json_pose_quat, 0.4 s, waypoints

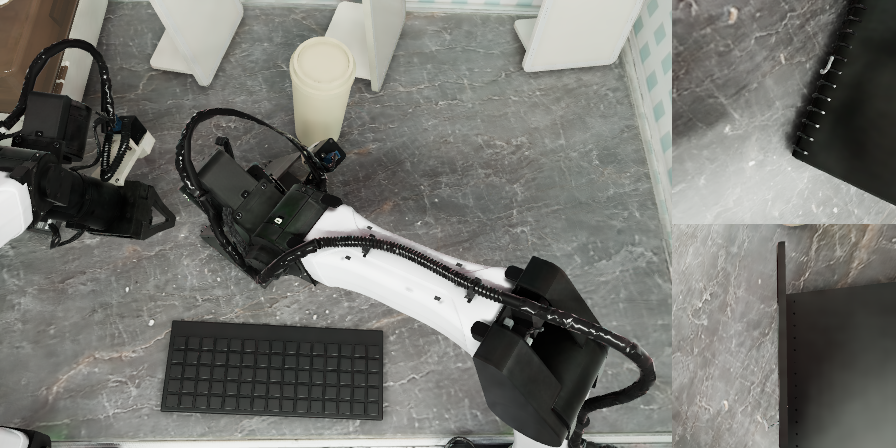R 339 39 113, 61 8 -79, -55 -67 -50, 3. L 316 180 80, 16 -50 -85, -24 -86 45, 32. Camera -1 -1 851, 38 -7 -92, -1 -100 7
{"right": {"position": [0.339, 0.039, 0.113], "rotation": [0.167, -0.869, 0.372, -0.280], "gripper": 0.003}, "left": {"position": [0.316, 0.180, 0.080], "rotation": [0.248, 0.958, -0.098, 0.106], "gripper": 0.032}}

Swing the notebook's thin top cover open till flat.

{"right": {"position": [0.337, 0.025, 0.125], "rotation": [0.149, -0.908, 0.298, -0.253], "gripper": 0.000}, "left": {"position": [0.258, 0.267, 0.142], "rotation": [0.051, 0.962, -0.049, 0.263], "gripper": 0.092}}
